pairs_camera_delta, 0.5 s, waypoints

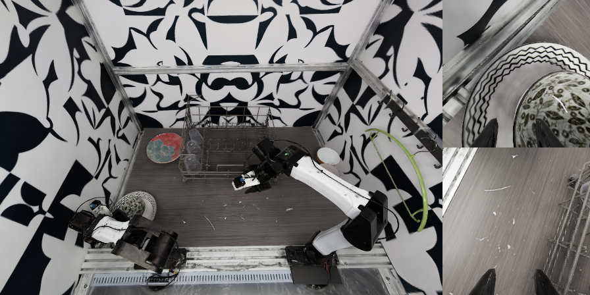R 98 157 748, -52 56 65, -38 -83 41, 35. L -438 308 810, -19 11 98, 71 -67 21, 36. Camera 888, 0 -63 -78

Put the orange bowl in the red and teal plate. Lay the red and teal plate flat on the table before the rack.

R: position x=+63 y=-25 z=+20 rotation rx=+0.6 ry=+15.0 rz=+16.4 grip=+1 | L: position x=+17 y=-59 z=-29 rotation rx=+4.3 ry=+3.3 rz=-7.1 grip=+1
